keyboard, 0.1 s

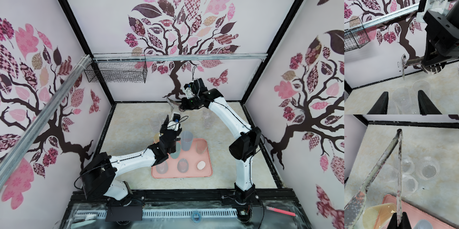R 50 617 575, -54 74 40, 84 42 36, 6. L -13 598 475, 3 1 100, 96 29 -4, 38. Camera 896, -1 77 64, 100 1 0

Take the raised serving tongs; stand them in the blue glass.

R> d1 f1 s2 k1 x6 L> d1 r3 w1 l1
